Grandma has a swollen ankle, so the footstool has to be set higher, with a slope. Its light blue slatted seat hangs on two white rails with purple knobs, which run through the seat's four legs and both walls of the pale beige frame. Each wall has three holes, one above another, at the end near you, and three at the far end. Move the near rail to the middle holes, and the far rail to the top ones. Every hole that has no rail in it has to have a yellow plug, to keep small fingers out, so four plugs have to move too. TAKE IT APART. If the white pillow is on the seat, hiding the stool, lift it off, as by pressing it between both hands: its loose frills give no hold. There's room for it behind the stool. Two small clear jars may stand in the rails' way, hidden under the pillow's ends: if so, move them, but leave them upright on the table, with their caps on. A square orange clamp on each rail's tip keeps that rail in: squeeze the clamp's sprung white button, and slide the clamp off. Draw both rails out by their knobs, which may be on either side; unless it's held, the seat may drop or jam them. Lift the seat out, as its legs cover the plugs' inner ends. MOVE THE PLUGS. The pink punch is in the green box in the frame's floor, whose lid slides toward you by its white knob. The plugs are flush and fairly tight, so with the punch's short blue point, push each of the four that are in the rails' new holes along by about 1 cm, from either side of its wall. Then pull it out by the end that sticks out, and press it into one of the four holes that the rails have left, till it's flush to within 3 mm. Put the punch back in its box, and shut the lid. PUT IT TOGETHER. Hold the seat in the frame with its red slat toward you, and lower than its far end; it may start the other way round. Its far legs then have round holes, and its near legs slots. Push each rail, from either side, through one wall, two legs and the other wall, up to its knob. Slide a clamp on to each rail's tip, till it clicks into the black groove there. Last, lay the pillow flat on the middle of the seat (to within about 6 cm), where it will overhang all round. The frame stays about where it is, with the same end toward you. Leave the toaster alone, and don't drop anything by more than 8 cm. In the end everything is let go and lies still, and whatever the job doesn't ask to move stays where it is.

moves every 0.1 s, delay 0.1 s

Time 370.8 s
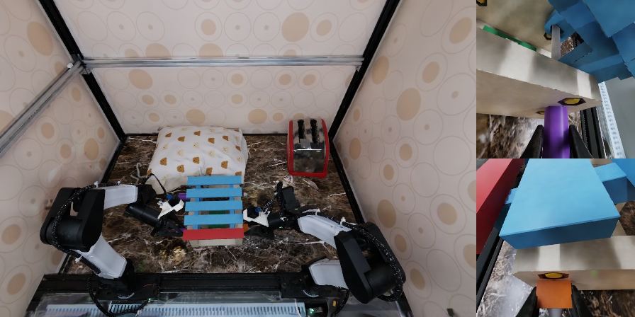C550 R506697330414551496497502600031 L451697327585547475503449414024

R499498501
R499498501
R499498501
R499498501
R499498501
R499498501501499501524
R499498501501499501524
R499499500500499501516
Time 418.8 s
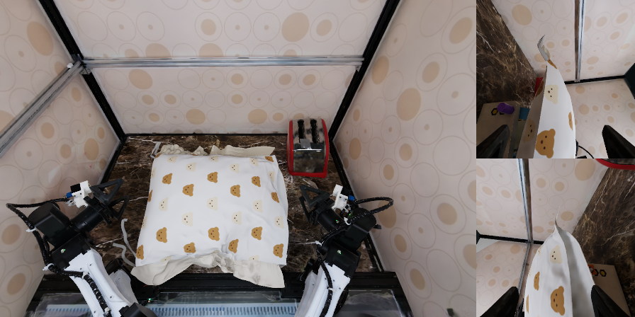C550 R551655344447507585518598503074 L413647341553505585517402495095

R507500502499504501500 L488501504499495499500
R507500502499504501500 L488501504499495499500
R508500503499504501500 L487502504499494499500
R507500503499504501500 L489501504499494499500
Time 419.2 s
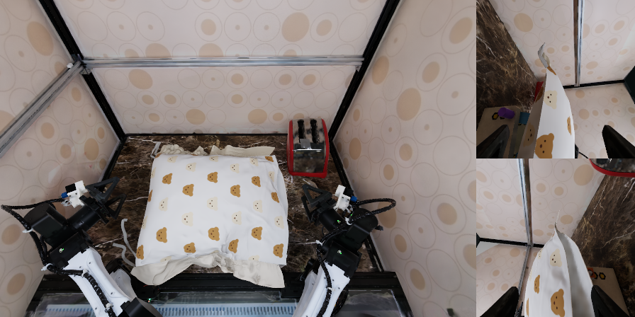C550 R553655345451507587518598503074 L409646342549505587517402496095

R505500502498503502500 L492501503499496500500
R504501502498502502500 L494503503499496500500
R504501502498502502500 L494504502498497500500
R503502502498502502500 L495504502498497500500
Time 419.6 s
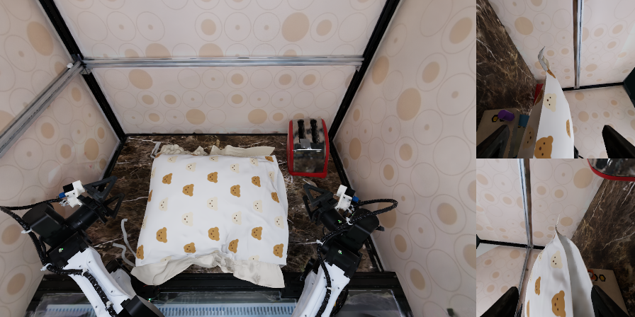C550 R554654345452507587518598502074 L408646343547505588517402496095

R502503502 L495504502498497500500
R502503502 L496505502499497500500
R502502502 L497504502
R502502502 L497504501
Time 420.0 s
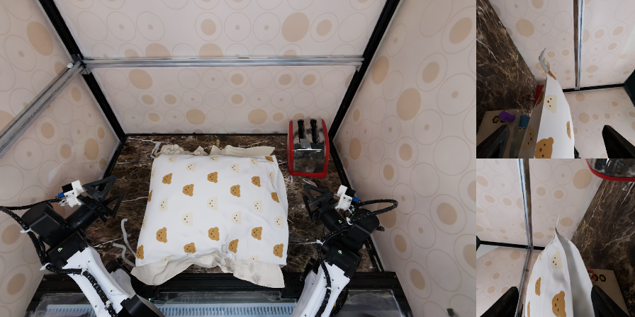C550 R554654345452507588518598502074 L408646343546505589518402497095

R501502501 L499504500
L500503500
L500503500
L500503500
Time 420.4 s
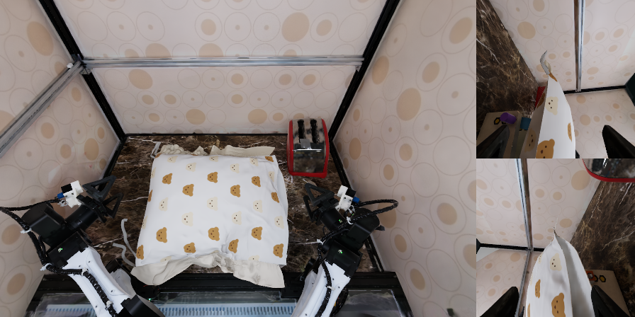C550 R555655345453508588516599500074 L407646343545506589518402497095

hold
hold
hold
hold
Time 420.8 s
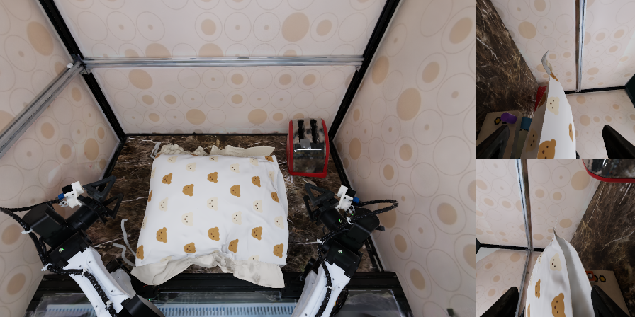C550 R555655345453508588516599500074 L407647343545506589517402498095

L497492504
L494484509
L489472516
L486460521
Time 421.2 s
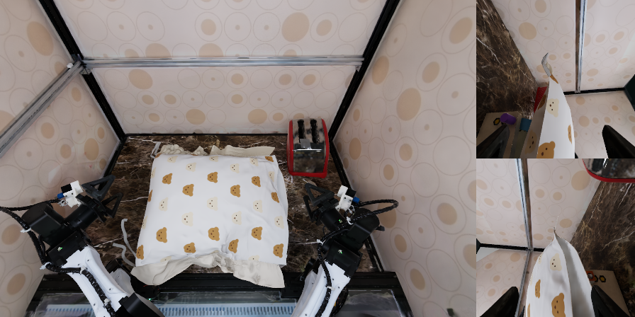C550 R555655345453507588517599500074 L406646344544506589516401499095

L485454523
L485454524
L485456523
L486458523
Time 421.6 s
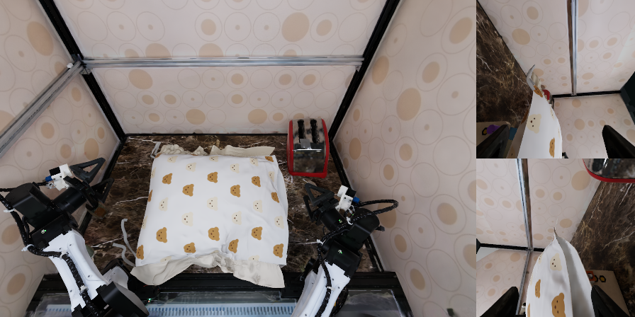C550 R555655345453507588517599501074 L400634351545506589516401499095

L489464519
L491471515
L496482508
L499489504
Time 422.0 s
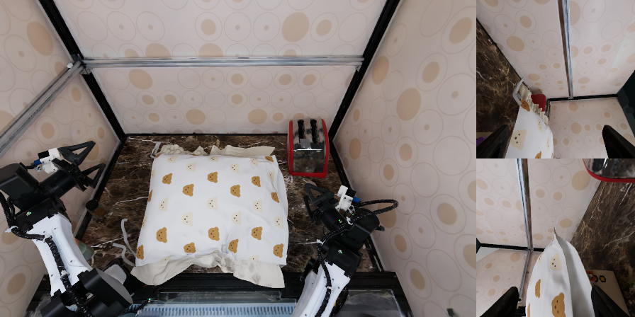C550 R555655345453507588517599501074 L396624358544506590517401498095

L501495502
L502495502
L502495502
L502496501
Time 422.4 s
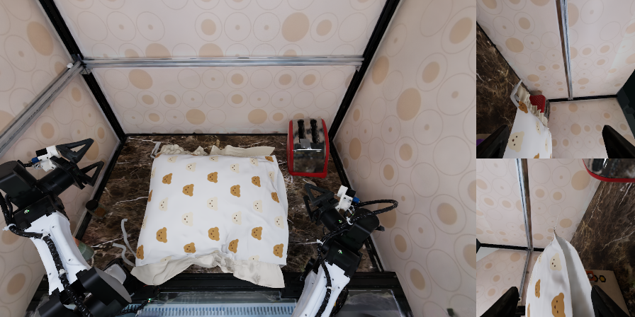C550 R555655345453507588517599500074 L396623358544506590517401498095

L501497500
L500499500
hold
hold
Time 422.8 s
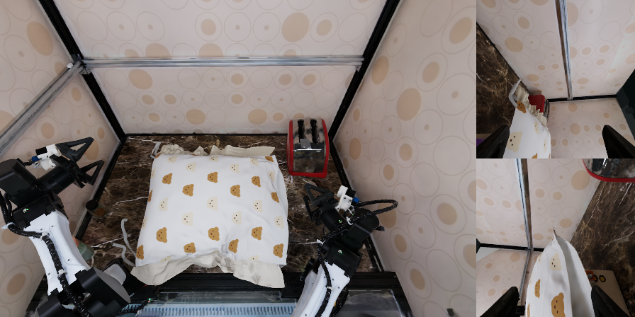C550 R555655345453507588517599500074 L396622358544506589516401499095

hold
hold
hold
hold
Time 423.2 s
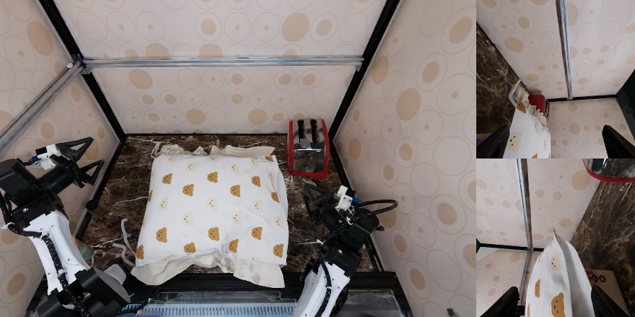C550 R555655345453507588517599500075 L396622358544506589516401499095

hold
hold
hold
hold
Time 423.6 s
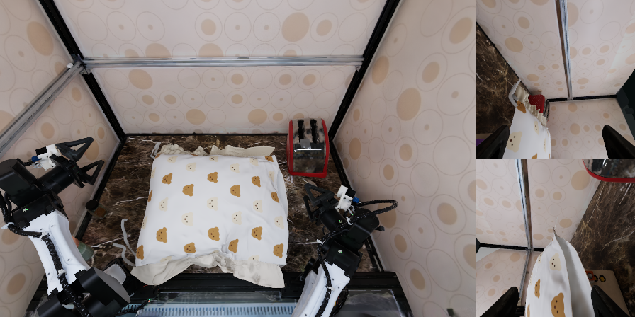C550 R555655345453507588517599500075 L396622358544506589516401499095

hold
hold
hold
hold
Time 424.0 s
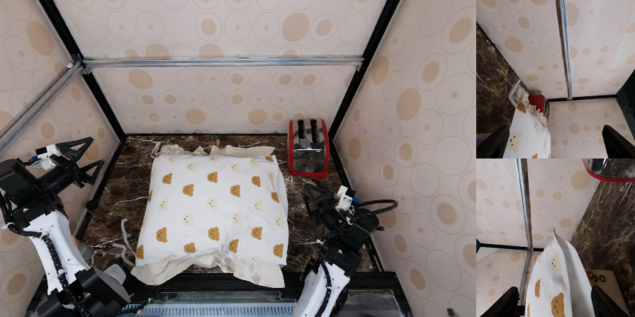C550 R555655345453507588517599500075 L396622358544506589516401499095

done
